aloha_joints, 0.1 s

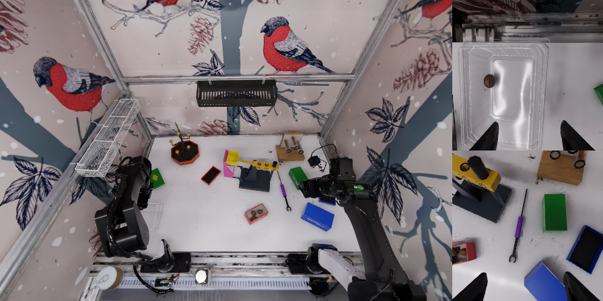R joints -5 58 60 -59 -11 -17, 255 -292 216, 55 15 -82, 27 -96 0, 76. L joints 18 86 63 -66 -18 -72, 226 434 116, -9 31 -95, 100 3 -8, 60. Camera -121 34 899, 64 2 -77, 1 -100 -2
[0.317, 1.504, 1.103, -1.156, -0.308, -1.263, 0.67, -0.081, 1.009, 1.046, -1.038, -0.193, -0.298, 0.84]

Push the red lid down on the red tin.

[0.314, 1.504, 1.101, -1.063, -0.311, -1.261, 0.66, -0.081, 1.009, 1.046, -1.038, -0.193, -0.298, 0.85]
